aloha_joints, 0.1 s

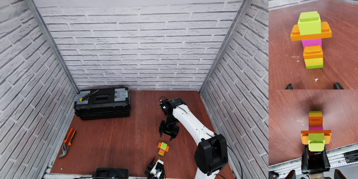R joints 21 105 95 -93 -12 44, 257 -170 157, -29 12 -95, -43 -90 1, 49. L joints -89 128 52 49 -61 -18, 157 -127 29, 88 -40 -24, -43 -90 -11, 50. Camera -53 -12 891, 69 4 -72, 3 -100 -3
[-1.547, 2.229, 0.910, 0.850, -1.067, -0.307, 0.56, 0.371, 1.833, 1.665, -1.628, -0.216, 0.768, 0.55]

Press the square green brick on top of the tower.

[-1.553, 2.188, 0.914, 0.878, -1.094, -0.330, 0.56, 0.371, 1.833, 1.666, -1.628, -0.216, 0.768, 0.55]
